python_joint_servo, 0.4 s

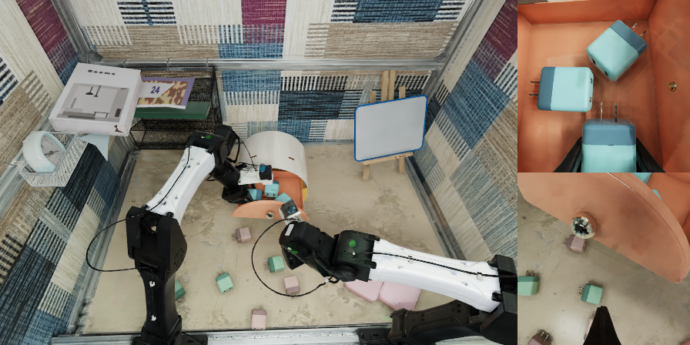R joints 66 78 66 -42 28 32, 216 -20 195, 62 28 -73, 42 -91 1, 0. L joints -20 113 113 -80 33 74, 352 78 199, -7 -57 -82, -99 12 0, 41. Camera -117 74 885, 63 -2 -77, -3 -100 0
right.servo_j([1.148, 1.357, 1.144, -0.735, 0.491, 0.551])
right.gripper.move(0.000)
left.servo_j([-0.351, 1.971, 1.972, -1.395, 0.581, 1.298])
left.gripper.move(0.041)

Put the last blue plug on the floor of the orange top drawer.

left.servo_j([-0.351, 1.971, 1.973, -1.395, 0.576, 1.298])
left.gripper.move(0.052)
